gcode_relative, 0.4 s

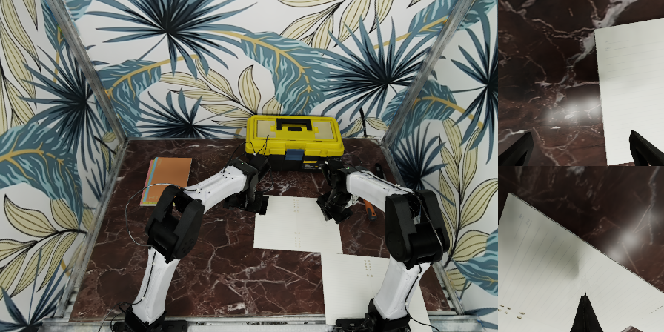R 338 -239 37, 2 1 -100, -87 -49 -2, 0. L 364 39 54, 11 -6 -99, -22 -97 4, 94. Camera -116 48 897, 62 -2 -78, -1 -100 1

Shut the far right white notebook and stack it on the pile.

T1 G91 G1 X-2.1 Y-0.6 Z-12.7
T2 G91 G1 X1.0 Y-31.9 Z-18.7 A-2.3 B2.0 C-0.7 S94.6
